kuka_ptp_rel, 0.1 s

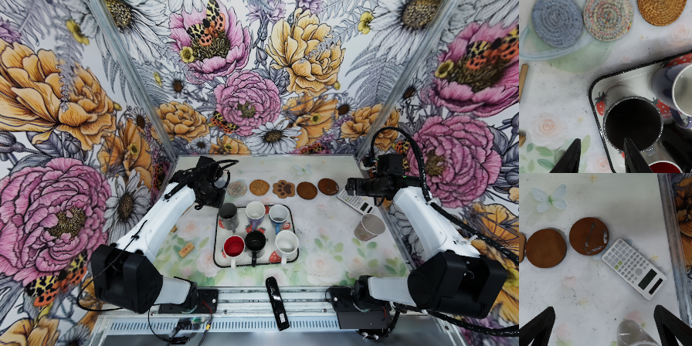R joints -10 81 70 -47 -3 -5, 356 -356 196, 54 -4 -84, -8 -100 0, 93. L joints -14 85 74 -62 1 -1, 314 224 174, 31 -9 -95, -22 -97 2, 39. Camera -65 58 794, 65 -1 -76, -1 -100 0

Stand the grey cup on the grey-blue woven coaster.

L: PTP_REL {A1 0.01, A2 0.01, A3 0.05, A4 0.04, A5 0.02, A6 -0.05}
L: GRIP(39.9)
